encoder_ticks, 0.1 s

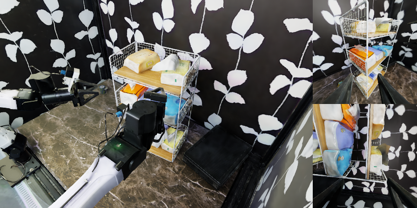R joints 6 66 67 -8 -20 -92, 380 -219 405, 91 40 -11, 10 3 99, 95. L joints -34 64 47 15 -1 1, 333 88 342, 84 -54 -3, -54 -84 -1, 51. Camera 7 -513 800, 59 49 -64, 64 -77 0
2111,2795,2814,1955,1822,1003,95,1659,2776,2583,2223,2042,2062,51

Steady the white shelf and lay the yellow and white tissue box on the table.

2112,2797,2825,1949,1811,995,95,1658,2776,2593,2221,2049,2055,50
